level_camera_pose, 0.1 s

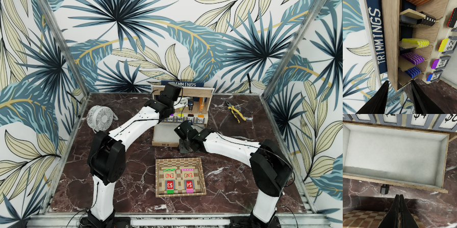R 97 816 447, -7 90 44, 100 4 9, 0. L 0 662 623, 5 56 82, 2 82 -57, 43. Camera 879, 2 78 62, 100 -2 0
R524704362493590544600504509000 L500666406505556582502582443043

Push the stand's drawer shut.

R524708362494589545600503508000 L498656406505552585498586448043
